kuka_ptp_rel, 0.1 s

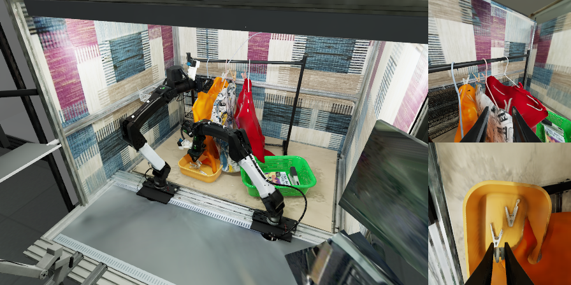R joints 71 139 134 -70 3 -19, 186 190 98, 11 22 -97, 99 -5 11, 15. L joints -21 61 88 -24 10 0, 299 159 525, 85 -52 4, -52 -85 0, 34. Camera -884 -374 969, 78 33 -53, 39 -92 0

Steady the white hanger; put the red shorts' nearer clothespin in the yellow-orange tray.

R: PTP_REL {A1 0.28, A2 1.83, A3 1.44, A4 1.14, A5 0.79, A6 -0.24}
R: GRIP(10.3)
L: GRIP(34.7)
